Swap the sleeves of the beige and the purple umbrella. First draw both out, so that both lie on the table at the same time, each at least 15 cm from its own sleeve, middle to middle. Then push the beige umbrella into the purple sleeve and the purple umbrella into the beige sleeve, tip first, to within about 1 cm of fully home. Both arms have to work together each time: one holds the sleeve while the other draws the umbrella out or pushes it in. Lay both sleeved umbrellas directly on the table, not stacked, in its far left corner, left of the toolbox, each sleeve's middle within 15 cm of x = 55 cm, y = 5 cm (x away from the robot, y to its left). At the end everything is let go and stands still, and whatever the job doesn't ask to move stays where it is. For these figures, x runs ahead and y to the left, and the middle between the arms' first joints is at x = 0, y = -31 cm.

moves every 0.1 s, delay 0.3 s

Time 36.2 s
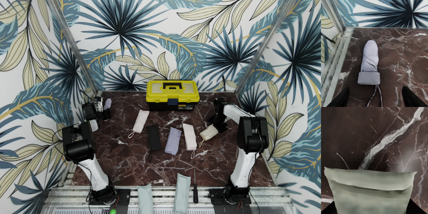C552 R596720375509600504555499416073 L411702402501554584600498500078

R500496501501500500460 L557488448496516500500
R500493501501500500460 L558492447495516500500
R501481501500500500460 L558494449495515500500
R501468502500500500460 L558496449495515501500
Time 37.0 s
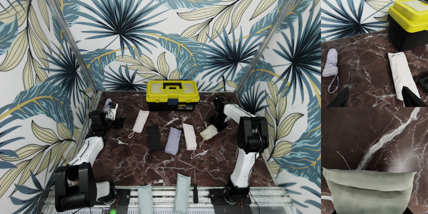C552 R596718375509600503555498416053 L446683376527548583595500469078

R434469487499495503490 L552511457494510502500
R431473488499496503490 L550513459494508502500
R433474490500498504490 L550515461494507502500
R434478489499499504490 L549516463495506502500
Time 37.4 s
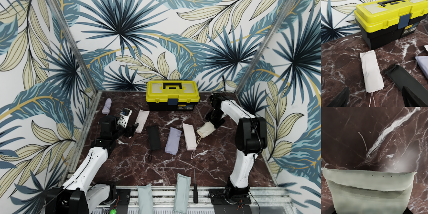C552 R586710375508600503560497420053 L467680363543548577587501451078

R435482488498499504490 L547517467496506503500
R435488488496499503490 L546517471497505503500
R446492488495500502490 L545517476498504502500
R456494489495501502490 L546515480499504502500
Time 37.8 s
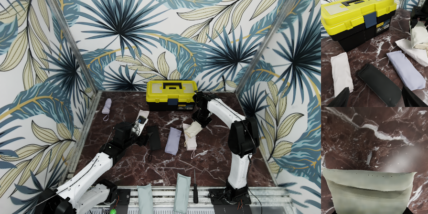C552 R563703373504600505567501425053 L488681350555550567577500437078

R476494491496503501490 L534508488501501500500
R490494494497503500490 L525501494503499499500
R499495496498503500490 L511492502504497497500
R500496497498503500490 L504489505504496497500
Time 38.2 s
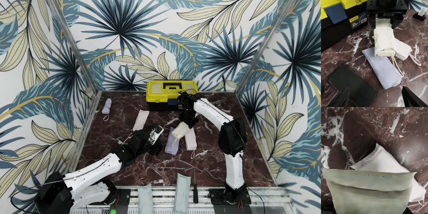C552 R544702370501600503571501429053 L506688339561556556568499427078

R499496498 L500489506504496498500
R499496498 L499492505503497499500
R499496499 L499493504503497499500
R499498499 L499494503502498499500
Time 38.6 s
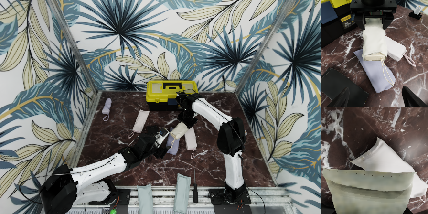C552 R543701369501600501570500428053 L511689338562555556568499426078

L499495502
L499496501
L499496501
L500497500
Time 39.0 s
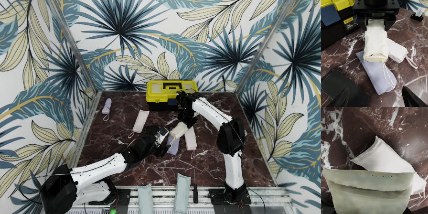C552 R543700369501600500568500427053 L511688339561554558569500428078

L500497500
L500497500
L500498500
hold
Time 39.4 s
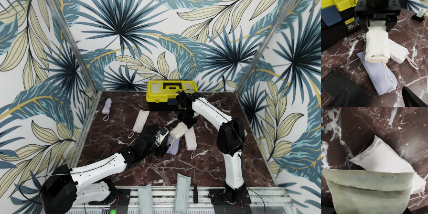C552 R543700369501600500568499427053 L510687339561553559570500428078

hold
hold
hold
L504504503
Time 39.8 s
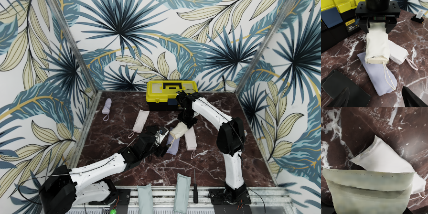C552 R543700369501600500568499427053 L510686339561553559570500428078

L507508506
L517517515
L524525521
L529526526500501500500
L530522528
L528511526502502498500
L526505524502502498500
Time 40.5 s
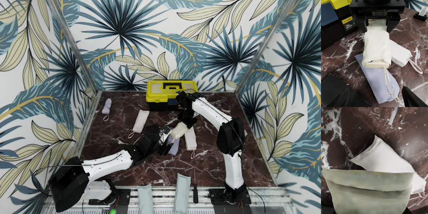C552 R543700369501600500568499427053 L515693343560555558570500428078

L518501518502502498500
L512503513
L504507507500501501487
L501509504500501502487
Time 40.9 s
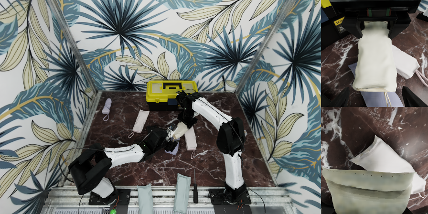C552 R543700369501600500568499427053 L524696351561554558569500428078

L499510502499501502492
L499510501
L499511501
L499511501
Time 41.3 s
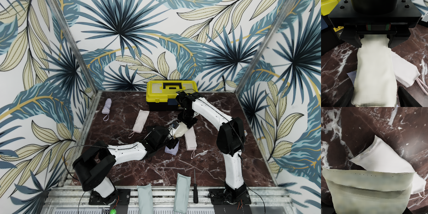C552 R543700369501600500568499427053 L527695353562551559569499428066

L499509501499501502460
L499505500500501502460
L500502499500501501460
L500502499500500501460
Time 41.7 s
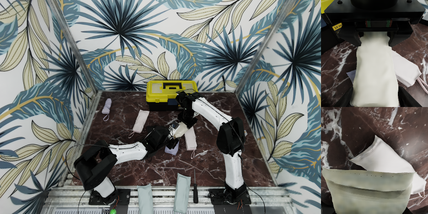C552 R543700369501600500568499427052 L527697353562552558569499427059

L500502499500500500460
L498501499
L497502497
L491501492
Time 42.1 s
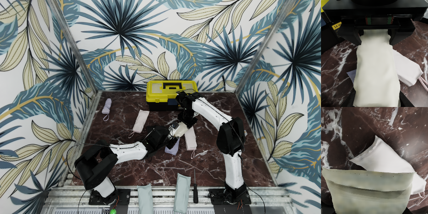C552 R543700369501600500568499427052 L527697353562553558569500427052

L485501487
L474500477
L466500470
L460500465
L459499464
L458499464
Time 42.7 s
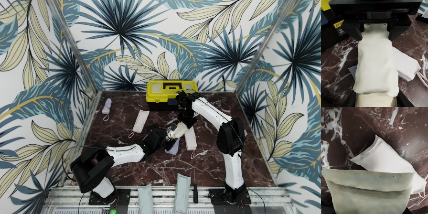C552 R543700369501600500568499427052 L523697350562552558568500427052

L459498464
L459498465
L460498465
L459497477500497500490
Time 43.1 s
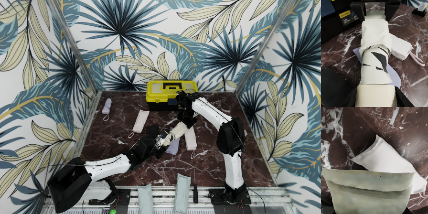C552 R542700369501600500568500427052 L510697339562553558568500427052

L457497488499494500490
L454498513499489501490
L451500529499486501490
L453500541499485501490
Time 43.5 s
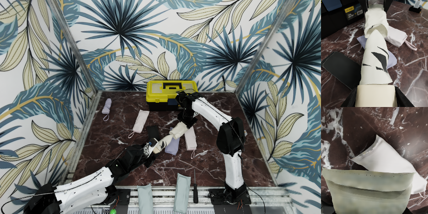C552 R542700369501600500568500427052 L497695329562552559569500427052

L458496545500487500490
L466489549502489498490
L470478556507490497490
L472471564512489496490
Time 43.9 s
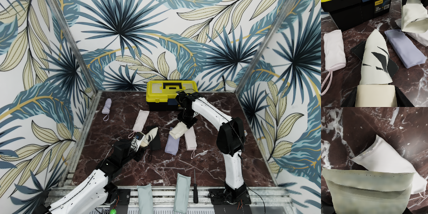C552 R542700369501600500568500427052 L479698339547557568582500443052

L472470569514489496490
L472473572514488497490
L471475573514487497490
L471477574514487498490
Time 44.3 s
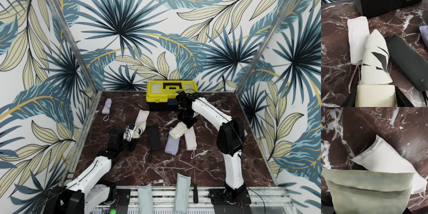C552 R542700369501600500568500427052 L465703354534564569591498458052

L470478575514486498490
L469480576513484499490
L468482576513483499490
L467485576512482500490
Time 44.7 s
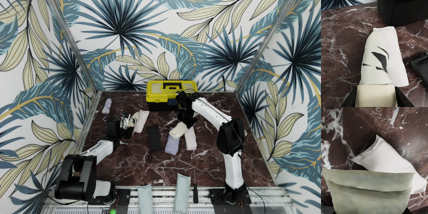C552 R542700369501600500568500427052 L455705373524563574596498471052

L466487575511482500490
L468491571510482500490
L469494568510483500490
L476503551509486499490
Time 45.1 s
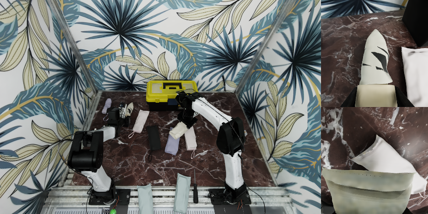C552 R542700369501600500568500427052 L446708395513561578599500485052

L481511538509489499490
L488513521508492499490
L492511515508494499490
L494504511507495500490
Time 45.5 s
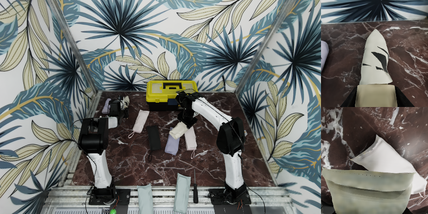C552 R542700369501600500568500427052 L439714413502560580600500497052

L494505508505495500490
L495503504503496500490
L495502503502496499490
L496501501501496499527
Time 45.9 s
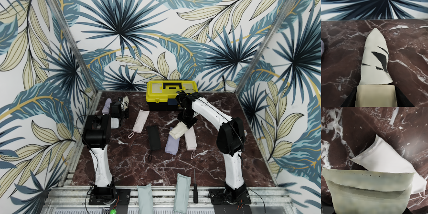C552 R543700369501600500568500427052 L438720416500556583600500500052

L496500501501496499527
L496488500501496499524
L496477500500497499500
L491462498500497500500
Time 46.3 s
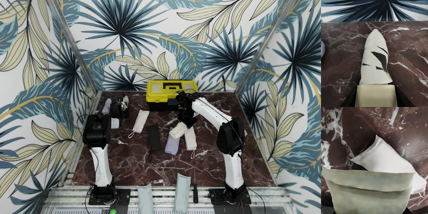C552 R543700369501600500568499427052 L438720417500554584600500500065

L486446497501497500500
L468445492502497500500
L452456486
L440476478500499499500
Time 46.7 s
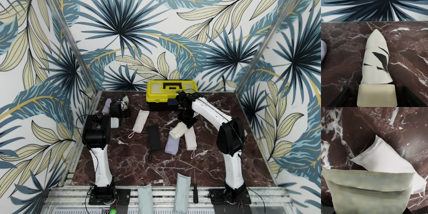C552 R543700369501600500568499427052 L437719417499556583600500501077

L436490473
L449500474497504499500
L461504477498505499500
L484506486498506499500
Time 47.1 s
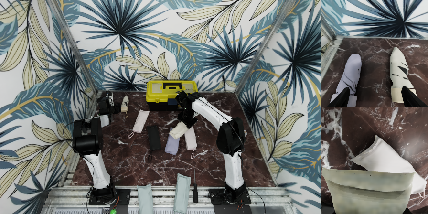C552 R543700369501600500568499427052 L419703415494551586600500507077

L498510492498506499500
L509510495498505499500
L509510496498504499500
L507511496498502498500
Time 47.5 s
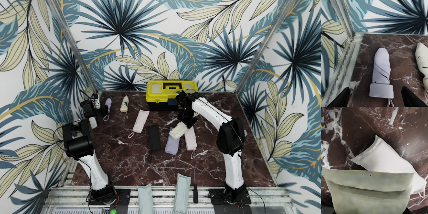C552 R543700369501600500568499427052 L403703409494551586600500507077

L506511495498502498500
L506511495498501498500
L506510495498501499500
L504509496
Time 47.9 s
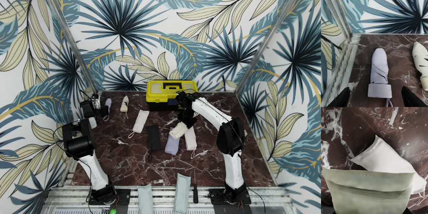C552 R543700369501600500568499427052 L404703410496551586600501504077

L502505498
L502502500
hold
hold
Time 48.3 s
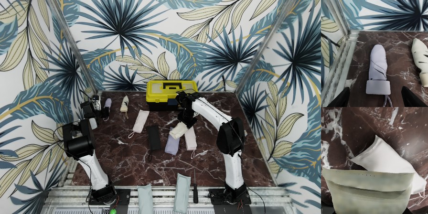C552 R543700369501600500568499427052 L404705408497552585600500503077

hold
hold
hold
hold
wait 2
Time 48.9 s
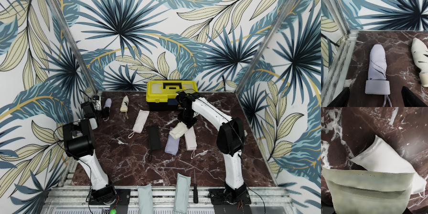C552 R543700369501600500568499427052 L405706408498552585600500503077

L500506502
L500511504
L501523508
L501531511500500500500
L500529512
L498522511
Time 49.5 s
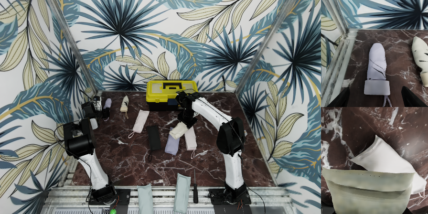C552 R543700369501600500568499427052 L405709409498553585600499503077

L495505511504499501500
L495498509503499501500
L496498506502499500487
L496498504501499500488
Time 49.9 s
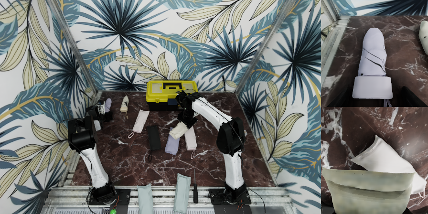C552 R543700369501600500568499427052 L407720410500555584600499501077

L497498504500499500493
L497498503
L497498503
L497498503
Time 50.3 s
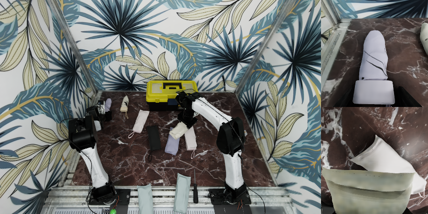C552 R543700369501600500568499427052 L406720411499553585600500501066

L497498502500499499495
L498499501500499499495
hold
hold
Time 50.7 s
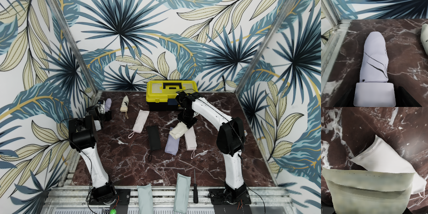C552 R543700369501600500568499427052 L406720412499553585600500501065

hold
hold
L499500500500499500460
L499500500500500501460
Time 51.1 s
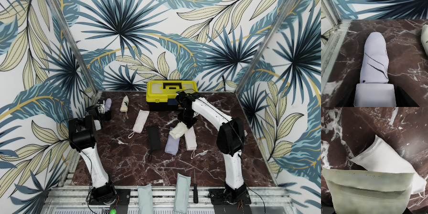C552 R543700369501600500568499427052 L406720412499553585600499501061

L499500500500500501460
L499500500500500501460
L500500500500500501460
L500495500
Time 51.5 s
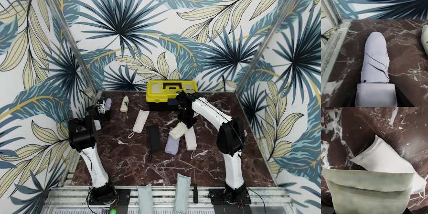C552 R543700369501600500568499427052 L406720412499553585600499502052

L499490500
L500476500
L502461499
L512453488501503500490
L522446480503506501490
L536447469505510501490
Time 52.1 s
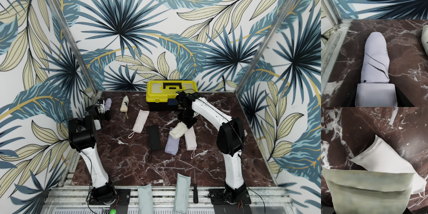C552 R543700369501600500568499427052 L406720412499554584600499502052

L548453463506514501490
L557460458507517501490
L560463457508519501490
L559464457508519501490
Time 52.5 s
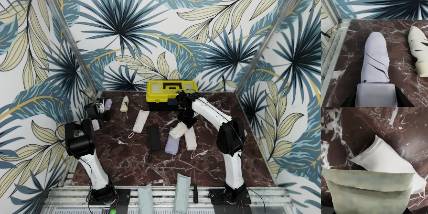C552 R543700369501600500568499427052 L411711404501558581600498500052

L558463458509519501490
L558465459510519501490
L559469457509519500490
L560474456508518500490
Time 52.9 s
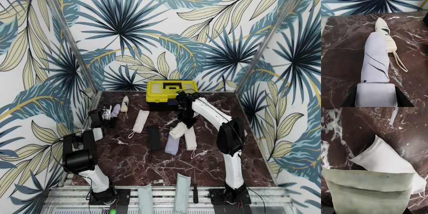C552 R543700369501600500568499427052 L428707388514559580599497485052

L560477456507518500490
L559480456507518499490
L557483456506517499490
R506501503500501500490 L555486456505515499490
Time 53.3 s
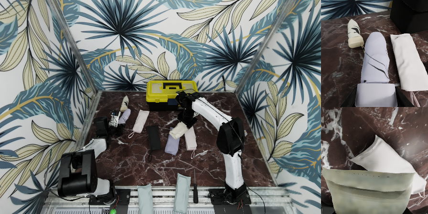C552 R543700369501600500568499427052 L445701373527557578595497469052

R512501506500503500490 L554489456505514499490
R524502511500506500490 L552491457505512498490
R533502515500509500490 L550494458504511498490
R527502513500507500490 L549495460504510498490
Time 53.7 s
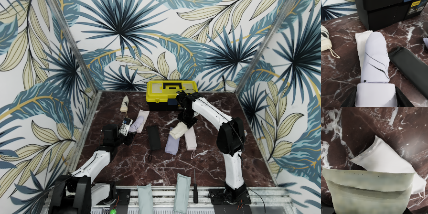C552 R543700369501600500568499426052 L465699358542555572587499451052

R517500510501504501490 L549495463504509497490
R504500504 L547496466504508497490
R497500502 L546496469504507496490
R496499501 L540492484505503495490
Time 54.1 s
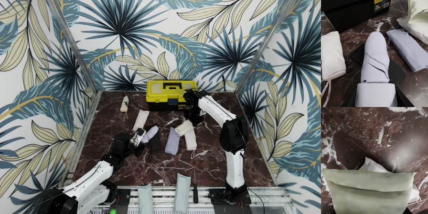C552 R554701373502600498560498420052 L484700343554556563576499435052

R495498502 L536490498506501494490
R495498502 L529484516507497492490
R495498502502498501490 L528474527509496490490
R496498502 L527466528510496489490
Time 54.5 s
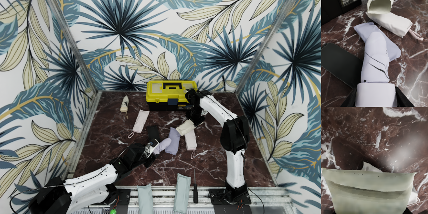C552 R555702373502600498559497419052 L499705329560560552566500425052

R496498501 L524466523510498489490
R497498501 L518467517509498489490
R498498500 L514469512509499489490
L512471510508499490490
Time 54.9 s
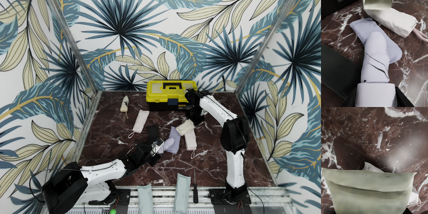C552 R555702374502600499559498420052 L503708333558562553567500426052

L511472509508499490490
L511473509508500491490
L511473508508500491490
L510475508507500491490
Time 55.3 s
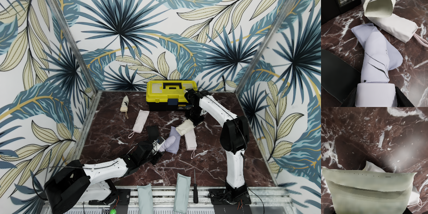C552 R554702374502600499560499420052 L505706335558560554568500427052

L508478506506500493490
L506483505504500494490
L503489503503500497490
L501496501
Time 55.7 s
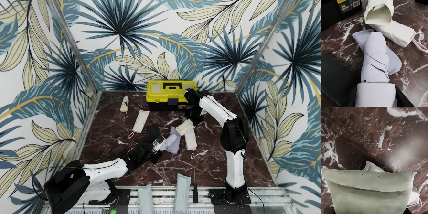C552 R554701374501600500560499420052 L507703336560556557568500427052

L499502499
L499503499
L499503499
L499503499
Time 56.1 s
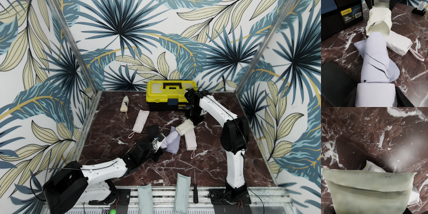C552 R554701374501600500560499420052 L508699337563551559568500427052

L499503499
L499503499
L499503499
L499503499
L499503499
L501502500
L503501500
L505500501
L506499502
L504500503
L502503502
L500505501
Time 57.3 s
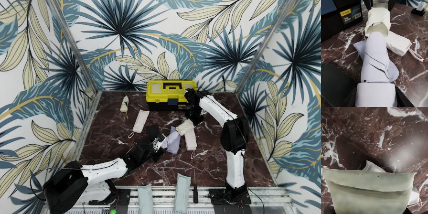C552 R554701374501600500560499420052 L509698337563551559568500427052

L500505500
L500505500
L500504500
L500504500
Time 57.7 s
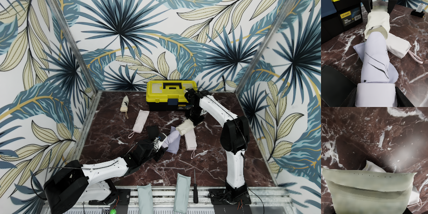C552 R554701374501600500560499420052 L510698338563550559568500427052

L500502500
hold
hold
hold
